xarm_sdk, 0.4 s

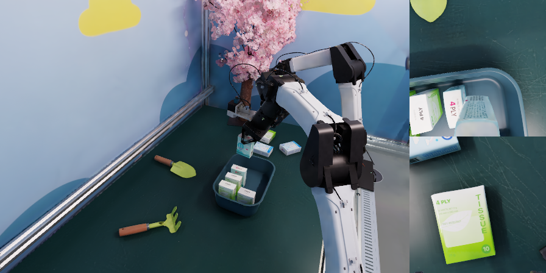R 343 -407 82, 14 34 -93, 94 -35 1, 74. L 350 -67 178, 45 -9 -89, -13 -99 3, 19. Camera 157 611 651, 38 -74 -56, -89 -46 0
right.set_servo_cartesian([343.1, -407.2, 81.5, 179.5, -21.6, 69.6])
right.set_gripper_position(666)
left.set_servo_cartesian([349.6, -67.3, 177.7, 178.1, -27.2, -6.5])
left.set_gripper_position(170)

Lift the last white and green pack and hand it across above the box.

right.set_servo_cartesian([331.6, -421.8, 84.4, 180.9, -23.7, 79.5])
right.set_gripper_position(667)
left.set_servo_cartesian([359.2, -87.3, 155.0, 180.7, -26.0, -7.5])
left.set_gripper_position(147)
